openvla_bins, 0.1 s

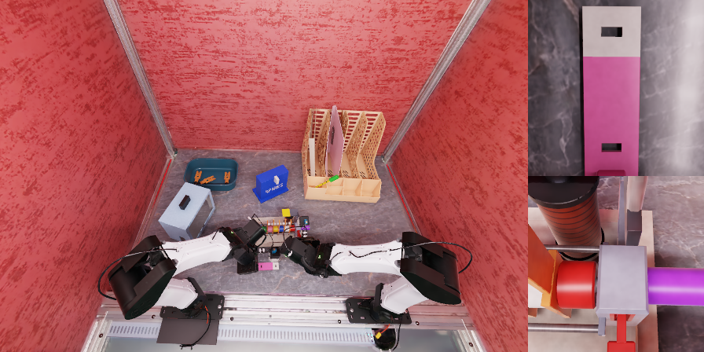R 136 240 858, -5 -13 99, 100 -4 5, 11. L -34 324 824, 30 60 74, 6 76 -64, 33. Camera 872, 2 -63 -77

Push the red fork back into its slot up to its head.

128 127 129 128 128 128 13 128 128 128 128 128 128 93
